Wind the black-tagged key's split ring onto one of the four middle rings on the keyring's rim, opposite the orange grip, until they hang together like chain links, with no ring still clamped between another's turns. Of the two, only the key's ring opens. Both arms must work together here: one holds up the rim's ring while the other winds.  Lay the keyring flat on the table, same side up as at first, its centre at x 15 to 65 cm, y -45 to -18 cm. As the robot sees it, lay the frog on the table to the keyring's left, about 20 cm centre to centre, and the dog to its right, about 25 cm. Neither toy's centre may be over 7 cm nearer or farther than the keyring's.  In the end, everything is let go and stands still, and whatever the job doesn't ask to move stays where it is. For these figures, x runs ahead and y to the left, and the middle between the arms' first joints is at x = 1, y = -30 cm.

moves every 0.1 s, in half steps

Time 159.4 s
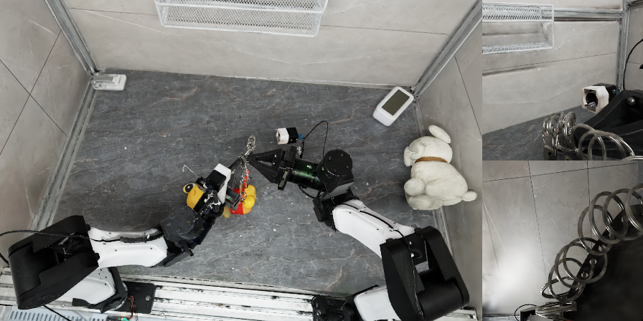C564 R504668333403494523492599490001 L499668331550484585586507450002

L500508500
L500508500
L500508500
L500508500
L500508500
L500508500
L500508500498500504512
L500508500498500504512
L502510500498502504509
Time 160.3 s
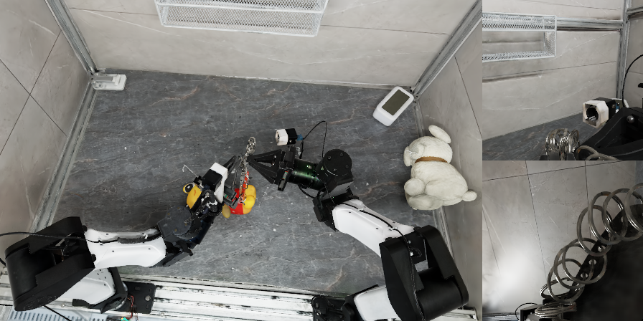C564 R504669332402495522492599487001 L498664331549479584587504450013

R500494502 L506532502493502511500
R502486504506504502499 L510546503491502517500
R502486504506504502499 L510546503491502517500
R502486506506504502499 L508544503491502515500
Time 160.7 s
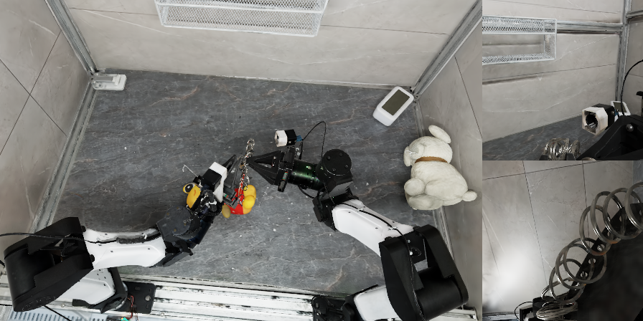C564 R504670332402496521493599487001 L498665331550480584587505450013

R500486504506504502499 L508538501493502513500
R500484504518506495499 L504530502495500510500
R502484506529508490499 L500520500496500506500
R502480504539508483499 L498512500
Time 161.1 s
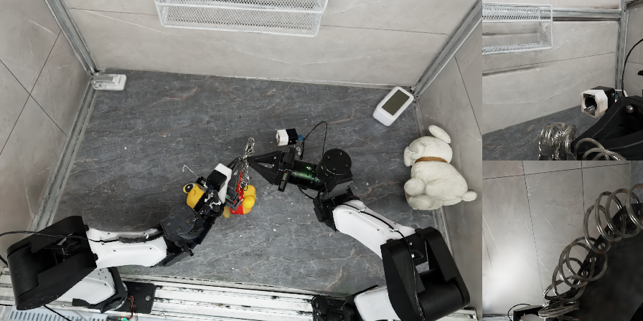C564 R504670332403498523496600492001 L499668331551485585586508449013

R500478504545506481499 L498506500
R498476504547506481499
R498478504549506479499
R496482502547506479499
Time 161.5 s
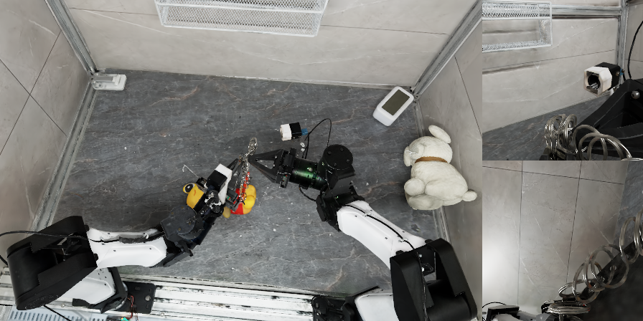C564 R505669333404502526506599512001 L499669331551485585586508449013

R496482502547506477499
R494480502549504477499
R496478502549504477499
R496480500537502483499
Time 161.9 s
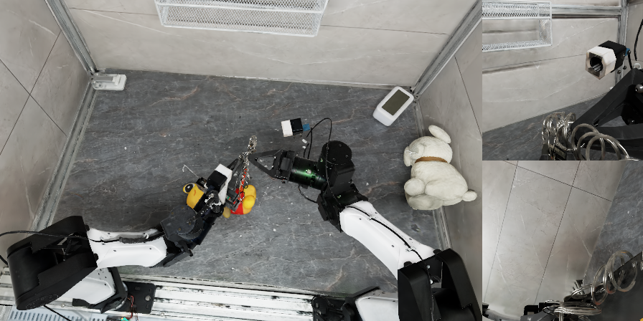C564 R505668333405507530517593532001 L499669331551485585586508449013

R496482498523502490500
R494482498514500497499
R494480498510498499499
R494478496508498501500
